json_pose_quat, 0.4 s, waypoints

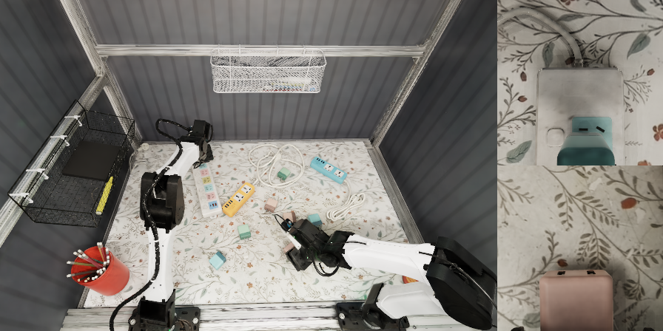R 190 -107 36, 33 23 -91, 61 -79 2, 66. L 571 251 98, 52 16 -84, 30 -96 0, 26. Camera -114 66 874, 64 -2 -77, -3 -100 0
{"right": {"position": [0.190, -0.107, 0.036], "rotation": [0.057, -0.924, -0.320, -0.199], "gripper": 0.066}, "left": {"position": [0.571, 0.251, 0.098], "rotation": [0.042, -0.949, -0.143, -0.279], "gripper": 0.026}}

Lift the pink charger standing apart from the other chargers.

{"right": {"position": [0.196, -0.101, 0.020], "rotation": [0.067, -0.922, -0.326, -0.199]}, "left": {"position": [0.580, 0.254, 0.093], "rotation": [0.042, -0.947, -0.139, -0.287], "gripper": 0.000}}
